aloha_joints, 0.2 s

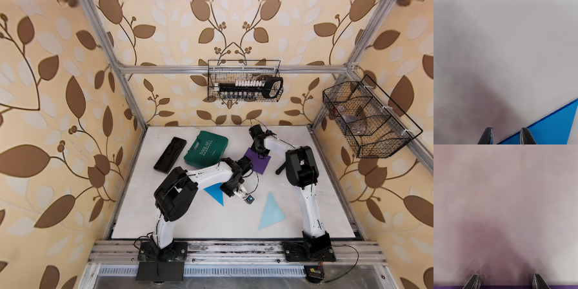R joints 19 138 108 -40 21 47, 529 -187 17, 42 -23 -88, -52 -85 -2, 46. L joints -50 112 82 -52 -1 83, 255 3 62, 9 -8 -99, -72 68 -13, 22. Camera -120 70 883, 63 1 -78, 0 -100 -1
[-0.878, 1.961, 1.426, -0.904, -0.012, 1.451, 0.24, 0.323, 2.413, 1.893, -0.701, 0.365, 0.820, 0.49]

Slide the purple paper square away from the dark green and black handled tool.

[-0.878, 1.961, 1.426, -0.904, -0.012, 1.451, 0.24, 0.388, 2.339, 1.766, -0.813, 0.317, 1.010, 0.49]
